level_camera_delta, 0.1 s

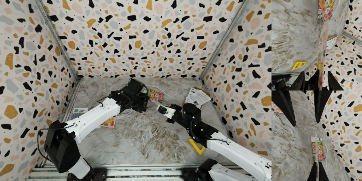R 168 588 368, -52 38 77, 44 -65 62, 5. L 78 572 381, 60 71 37, 27 -62 74, 39. Camera 795, 1 77 64, 100 -1 0

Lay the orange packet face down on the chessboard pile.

R525496533512510493495 L496502498499500501501
